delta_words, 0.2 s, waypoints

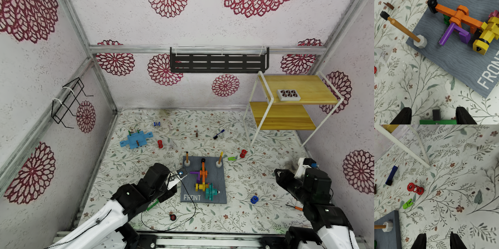R 380 689 313, -7 59 80, 80 52 -31, 27. L -73 694 285, 35 75 56, 51 35 -79, 44. Camera 833, -1 76 65, 100 1 0

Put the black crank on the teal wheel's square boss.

R right 34 up 11 away 11 cw 15 tipright 1 close 1 L right 0 close 1
